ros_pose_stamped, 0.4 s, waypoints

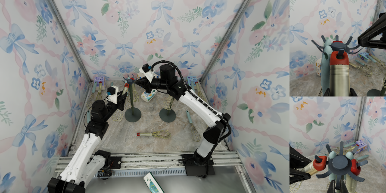R 350 87 410, 35 90 -26, 93 -38 -4, 6. L 307 169 360, 84 -54 0, -54 -84 7, 26. Camera -130 79 913, 60 -5 -80, -4 -100 3
right_pose: {position: {x: 0.3497, y: 0.0868, z: 0.4102}, orientation: {x: -0.665, y: -0.433, z: -0.495, w: 0.353}}
right_gripper: {position: 0.0057}
left_pose: {position: {x: 0.3073, y: 0.1693, z: 0.3597}, orientation: {x: 0.685, y: -0.176, z: 0.672, w: 0.221}}
left_gripper: {position: 0.0256}

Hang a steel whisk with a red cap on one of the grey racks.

right_pose: {position: {x: 0.3499, y: 0.0869, z: 0.4102}, orientation: {x: -0.669, y: -0.432, z: -0.492, w: 0.353}}
right_gripper: {position: 0.0000}
left_pose: {position: {x: 0.3192, y: 0.1629, z: 0.3526}, orientation: {x: 0.566, y: -0.163, z: 0.769, w: 0.250}}
left_gripper: {position: 0.0000}
